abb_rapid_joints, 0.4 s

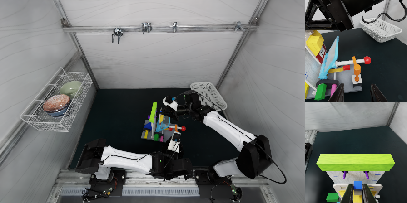R joints 28 82 65 -18 -45 -27, 293 -17 261, 18 90 -41, 98 -20 1, 12. L joints -93 93 66 -22 -66 -46, 139 -76 219, 90 -30 -31, -32 -95 0, 39. Camera -134 37 862, 65 1 -76, 0 -100 -1
T_ROB_R: MoveAbsJ [28.2,82.1,64.9,-18.5,-45.1,-27.4], vmax, fine, tool0;
T_ROB_R: g_MoveTo 11.6;
T_ROB_L: MoveAbsJ [-92.7,92.6,65.8,-21.7,-65.6,-45.9], vmax, fine, tool0;
T_ROB_L: g_MoveTo 39.1;

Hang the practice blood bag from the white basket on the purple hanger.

T_ROB_R: MoveAbsJ [28.5,82.6,64.7,-17.4,-46.0,-26.8], vmax, fine, tool0;
T_ROB_R: g_MoveTo 0.0;
T_ROB_L: g_MoveTo 39.0;
